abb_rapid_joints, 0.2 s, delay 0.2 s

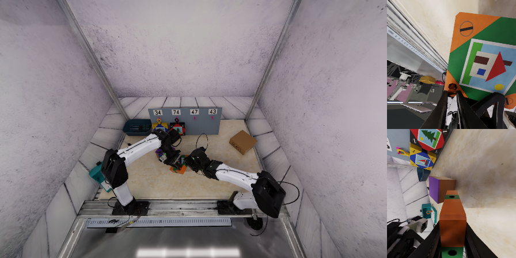R joints 49 74 39 -5 -1 80, 241 -23 144, 50 60 -63, -26 -59 -77, 30. L joints -40 103 88 -77 36 -107, 187 22 172, -39 -43 -81, 88 -42 -20, 14. Camera -142 -67 893, 66 0 -75, 0 -100 0
T_ROB_R: MoveAbsJ [49.5,73.7,39.3,-5.2,-1.3,79.8], vmax, fine, tool0;
T_ROB_R: g_MoveTo 29.9;
T_ROB_L: MoveAbsJ [-39.9,102.9,87.9,-77.3,35.7,-107.2], vmax, fine, tool0;
T_ROB_L: g_MoveTo 13.8;

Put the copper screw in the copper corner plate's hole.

T_ROB_R: MoveAbsJ [49.2,73.5,38.8,-4.0,-1.7,80.1], vmax, fine, tool0;
T_ROB_R: g_MoveTo 0.0;
T_ROB_L: MoveAbsJ [-40.8,102.0,87.0,-75.8,34.3,-100.3], vmax, fine, tool0;
T_ROB_L: g_MoveTo 0.0;
